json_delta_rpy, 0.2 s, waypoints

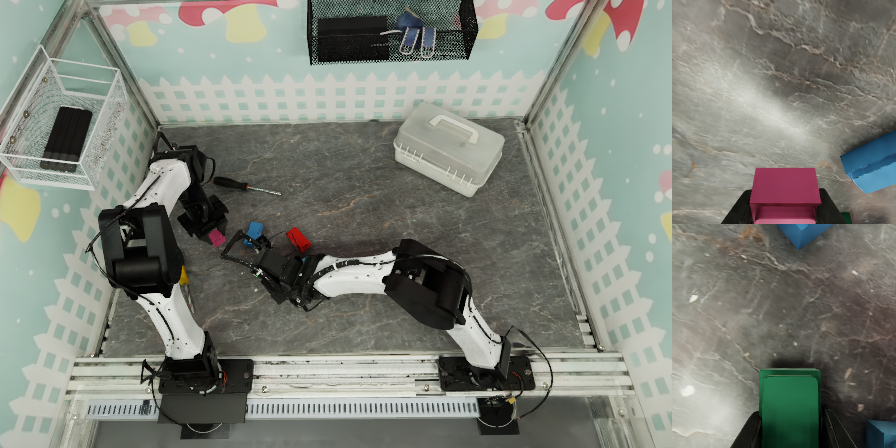R 228 156 19, 43 36 -83, 65 -76 1, 31. L 318 314 70, -12 -9 -99, 64 -76 -1, 31. Camera -165 4 948, 50 1 -86, -1 -100 -2

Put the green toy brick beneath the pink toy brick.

{"right": {"position": {"x": 0.2, "y": -0.6, "z": -0.7}, "rotation": {"roll": 0.0, "pitch": 0.1, "yaw": 0.0}, "grip": 0.00}, "left": {"position": {"x": -0.2, "y": 0.0, "z": -0.1}, "rotation": {"roll": 0.0, "pitch": 0.1, "yaw": 0.0}, "grip": 0.00}}
